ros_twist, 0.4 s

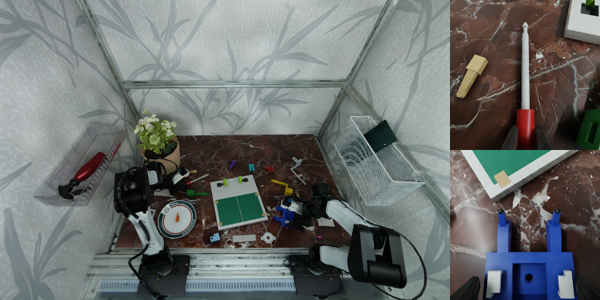R 197 -247 40, 18 48 -86, 93 -36 0, 91. L 378 275 15, 34 -66 -67, -89 -46 0, 16. Camera -125 54 902, 64 0 -77, 0 -100 -1

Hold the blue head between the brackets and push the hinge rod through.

right_twist: {linear: {x: 0.000, y: -0.002, z: -0.002}, angular: {x: -0.02, y: 0.00, z: 0.00}}
right_gripper: {position: 0.051}
left_twist: {linear: {x: 0.000, y: 0.000, z: 0.000}, angular: {x: 0.00, y: 0.00, z: 0.00}}
left_gripper: {position: 0.000}
